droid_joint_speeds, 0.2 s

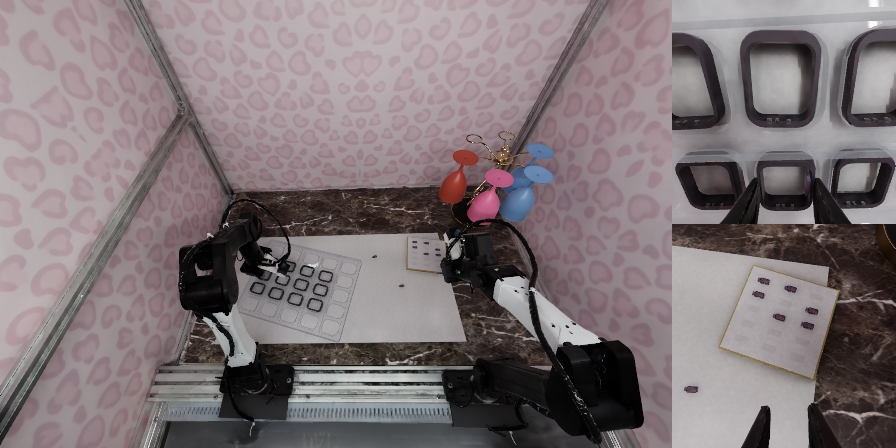R joints 8 70 41 -24 -3 -3, 315 -252 109, 57 13 -81, 21 -98 0, 27. L joints 9 108 70 -53 2 115, 324 348 28, -3 -4 -100, -96 28 1, 37. Camera -117 36 887, 60 6 -79, 4 -100 -5

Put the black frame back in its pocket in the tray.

[0.00, 0.00, 0.00, 0.00, 0.00, 0.00, 0.68, 0.01, -0.01, 0.00, 0.01, 0.03, 0.05, 0.63]
